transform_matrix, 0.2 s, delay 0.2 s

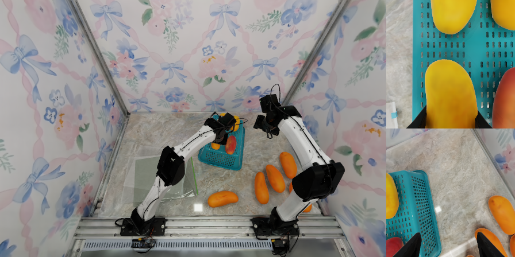R 406 -299 246, 45 -26 -86, -46 -89 3, 67. L 409 -63 142, 44 -13 -89, -28 -96 0, 41. Camera -113 73 882, 63 0 -78, 0 -100 0
right matrix: 0.766 -0.463 0.446 0.406 -0.384 -0.886 -0.260 -0.299 0.515 0.028 -0.857 0.246; gripper: 0.067
left matrix: 0.856 -0.276 0.437 0.409 -0.245 -0.961 -0.127 -0.063 0.455 0.002 -0.890 0.142; gripper: 0.041

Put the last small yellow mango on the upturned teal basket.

right matrix: 0.766 -0.464 0.446 0.406 -0.385 -0.885 -0.261 -0.299 0.516 0.029 -0.856 0.246; gripper: 0.068
left matrix: 0.853 -0.285 0.438 0.413 -0.246 -0.958 -0.146 -0.066 0.461 0.017 -0.887 0.137; gripper: 0.037
